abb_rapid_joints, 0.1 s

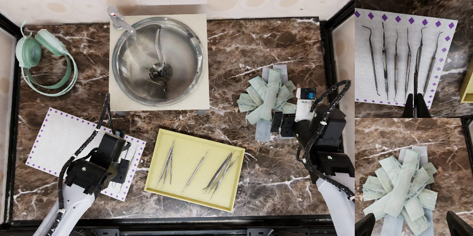R joints -5 89 54 -16 -3 -5, 401 -332 115, 63 0 -78, 1 -100 1, 94. L joints -23 88 55 -55 -2 -9, 239 209 73, 5 2 -100, -24 -97 -3, 3. Camera 282 2 885, 13 1 -99, -1 -100 -2
T_ROB_R: MoveAbsJ [-5.0,88.6,53.6,-15.7,-3.4,-5.0], vmax, fine, tool0;
T_ROB_R: g_MoveTo 94.0;
T_ROB_L: MoveAbsJ [-23.0,88.0,55.0,-54.9,-2.0,-9.0], vmax, fine, tool0;
T_ROB_L: g_MoveTo 3.4;

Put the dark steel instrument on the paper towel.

T_ROB_L: MoveAbsJ [-13.9,85.1,54.6,-54.8,0.0,3.2], vmax, fine, tool0;
T_ROB_L: g_MoveTo 0.0;
